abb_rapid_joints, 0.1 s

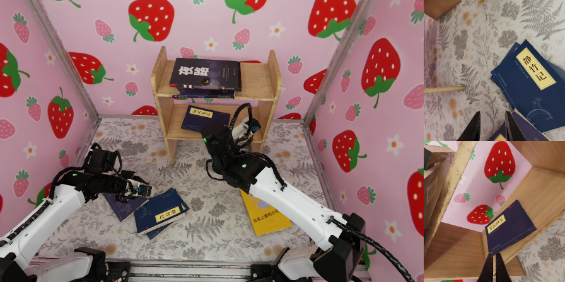R joints 47 80 78 -23 45 75, 359 -97 356, 95 -2 -30, -26 -54 -80, 6. L joints -11 65 48 -44 31 88, 241 169 161, 30 -59 -75, -88 14 -46, 28. Camera -120 -62 872, 64 0 -77, 1 -100 1
T_ROB_R: MoveAbsJ [47.5,80.3,78.4,-22.9,45.1,75.1], vmax, fine, tool0;
T_ROB_R: g_MoveTo 6.0;
T_ROB_L: MoveAbsJ [-11.0,65.1,47.7,-44.1,30.6,87.6], vmax, fine, tool0;
T_ROB_L: g_MoveTo 28.3;

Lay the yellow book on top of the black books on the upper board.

T_ROB_R: MoveAbsJ [40.6,74.1,70.3,-38.1,36.1,60.7], vmax, fine, tool0;
T_ROB_R: g_MoveTo 5.2;
T_ROB_L: MoveAbsJ [-11.6,65.6,47.9,-43.5,30.3,87.6], vmax, fine, tool0;
T_ROB_L: g_MoveTo 28.1;
